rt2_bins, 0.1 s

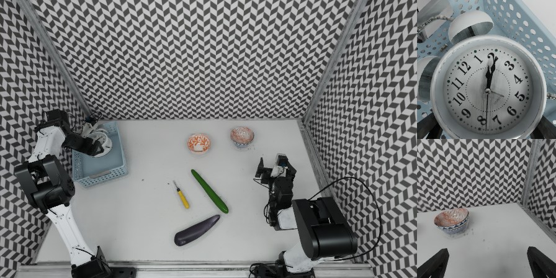R 380 -313 142, 98 -14 -11, -14 -99 -2, 95. L 486 465 107, 40 -10 -91, -34 -94 -4, 90. Camera -110 -52 895, 63 0 -78, -1 -100 -1

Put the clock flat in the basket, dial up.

0 128 128 128 128 128 128 0 126 128 118 127 131 128 121
